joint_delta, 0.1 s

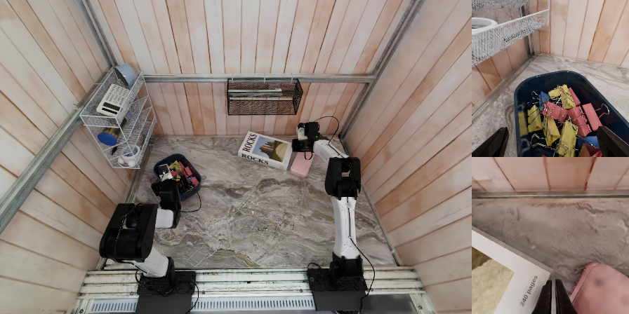R joints 1 144 119 -25 -7 1, 633 -281 42, 62 12 -78, 6 -99 -11, 3. L joints -2 91 22 52 -20 -7, 392 346 118, 91 31 -28, 32 -95 1, 89. Camera -122 61 883, 63 -1 -78, -2 -100 0

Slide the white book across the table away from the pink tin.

R518530532519456500499
